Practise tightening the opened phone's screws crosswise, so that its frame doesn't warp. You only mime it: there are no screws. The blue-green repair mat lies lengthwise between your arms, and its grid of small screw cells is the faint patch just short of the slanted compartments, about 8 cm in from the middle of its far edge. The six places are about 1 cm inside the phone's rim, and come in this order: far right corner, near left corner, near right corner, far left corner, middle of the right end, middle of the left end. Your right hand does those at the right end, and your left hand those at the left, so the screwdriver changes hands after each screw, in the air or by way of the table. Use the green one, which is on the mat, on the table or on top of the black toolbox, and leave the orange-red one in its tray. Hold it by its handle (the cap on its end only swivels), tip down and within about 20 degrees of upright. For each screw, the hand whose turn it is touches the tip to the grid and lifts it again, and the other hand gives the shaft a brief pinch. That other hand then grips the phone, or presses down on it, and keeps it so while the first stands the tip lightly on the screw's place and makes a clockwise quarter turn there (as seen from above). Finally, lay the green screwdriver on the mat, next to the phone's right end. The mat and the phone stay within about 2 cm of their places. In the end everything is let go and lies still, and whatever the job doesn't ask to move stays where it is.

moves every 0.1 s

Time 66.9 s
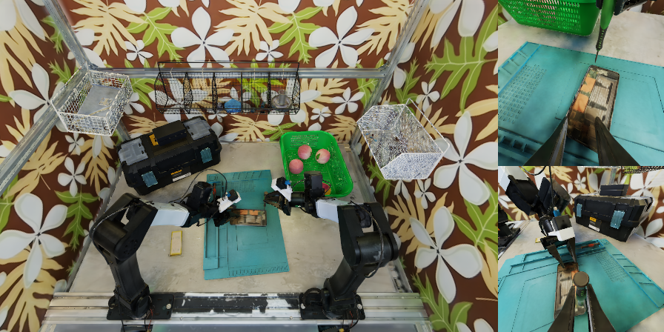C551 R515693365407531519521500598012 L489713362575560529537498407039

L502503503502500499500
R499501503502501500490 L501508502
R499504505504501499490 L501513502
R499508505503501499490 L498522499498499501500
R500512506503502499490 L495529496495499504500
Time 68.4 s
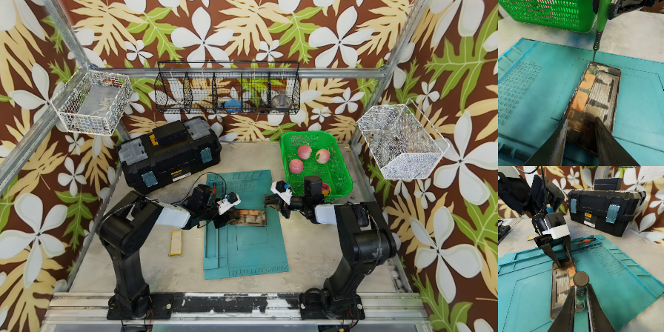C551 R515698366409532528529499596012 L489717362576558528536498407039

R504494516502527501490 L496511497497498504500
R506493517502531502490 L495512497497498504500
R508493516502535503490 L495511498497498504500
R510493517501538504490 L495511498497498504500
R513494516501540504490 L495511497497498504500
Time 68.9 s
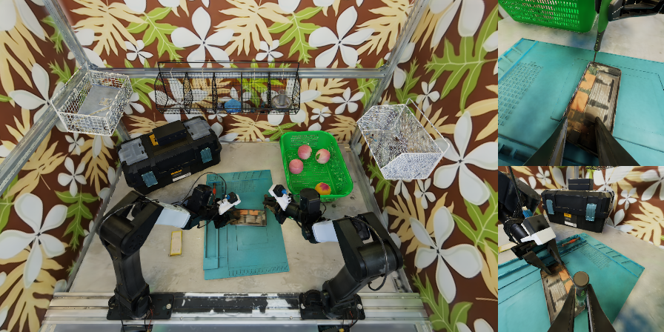C551 R515698366423532555557498582012 L489717362576558528536498407039

R515494515501541504490 L495511497497498504500
R517495513501542504490 L495511497497498504500
R519496512501542504490 L494511498497498504500
R519500513500542503490 L494511498497498504500
R520504513499542501490 L495511497497498504500
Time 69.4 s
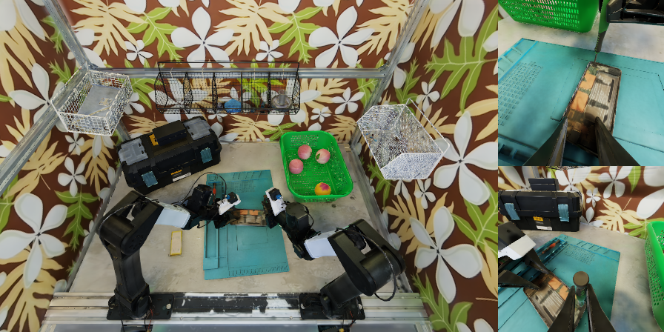C551 R515698366449532580584498554012 L489717362576558528536498407039

R521504510499542501490 L495511497497498504500
R522505508499543501490 L495511497497498504500
R522505506500543500490 L495511497497498504500
R522505504500543499490 L495511497497498504500
R522505502501541499490 L495511497497498504500
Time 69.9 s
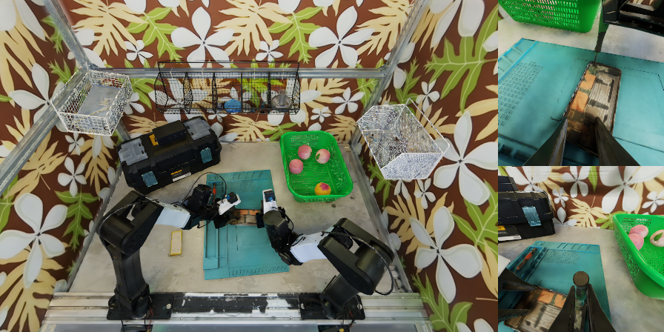C551 R515698366483532593598498518012 L489717362576558528536498407039

R523505500501540498490 L495511497497498504500
R521504499502538498490 L495511497497498504500
R519503498502535497490 L494511498497498504500
R516502498503530497490 L494511498497498504500
R514500498503526497490 L495511497497498504500
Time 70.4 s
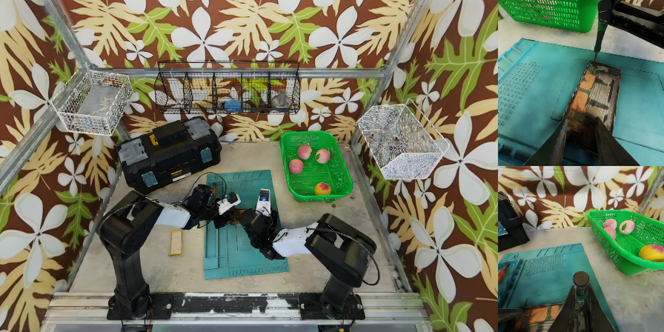C551 R515698367515532594599498484012 L489717362576558528536498407039

R512499499504520497490 L495511497497498504500
R509498500504515497490 L495511497497498504500
R508494501504510498490 L495511497497498504500
R505490502504506499490 L495511497497498504500
R501480504505502500490 L494512496496498505500
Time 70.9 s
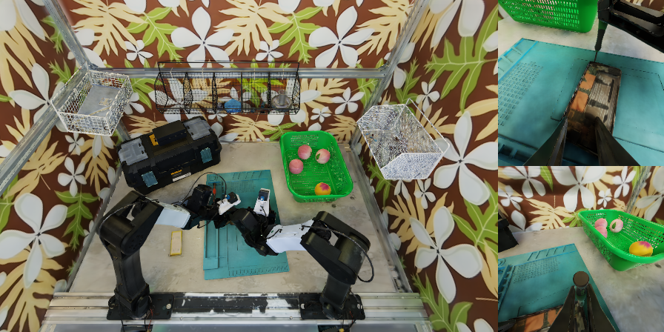C551 R516698367524532592597496475012 L489717362576558528536498407039

R497471506506499502490 L493513496495498505500
R485457508507483503490 L496502497496499504500
R474449509508467503490 L498490498496500503500
R468455506508453501490 L500465498498502499500
R462462504508445499490 L501440499500505495500
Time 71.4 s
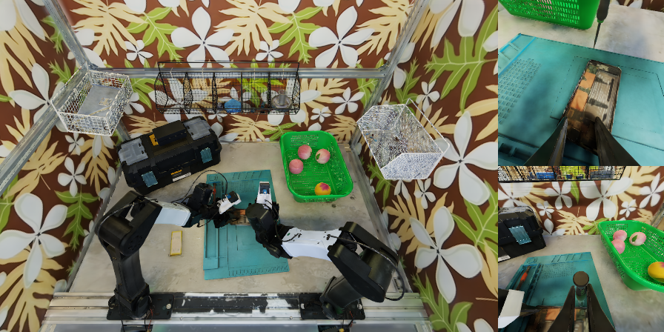C551 R512685368493529595600500507012 L488717361574562525536494407039

R457474500507440498490 L490413503509510481500
R455482496506437497490 L482387512519515465500
R458492491504437497490 L487410513521517461500
R461499485503436496490 L501442505519518463500
R464501482502437498490 L519474495512516476500
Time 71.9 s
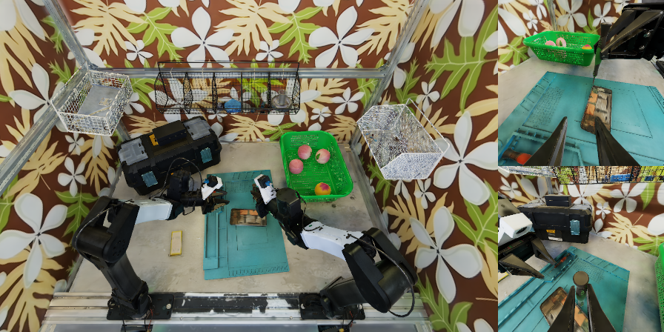C551 R503684368435531569572498569012 L481697368590534526529496404039

R466502483501438499490 L526488492506512486500
R470501486501444500490 L521479495506508492500
R475500489500451501490 L516472497508506493500
R482500494500465501490 L509471500508504493500
R488502500500478501490 L507472502507504494500
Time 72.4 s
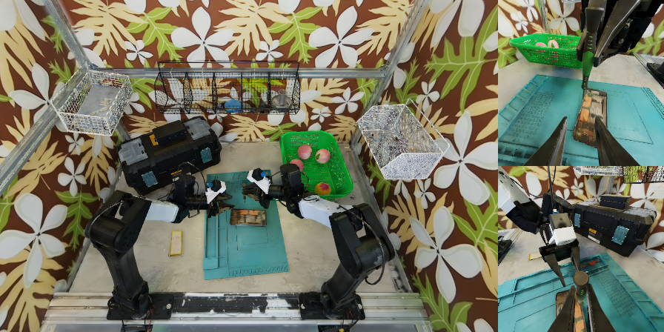C551 R495683367408531522523499597012 L485699366593530521524493403039

R494504500499488501490 L507473501507504494500
R497504502499494500490 L507474501507504494500
R499503503 L506476501507504495500
R500502506 L505479500506503496500
R500502507 L503484500504502497500
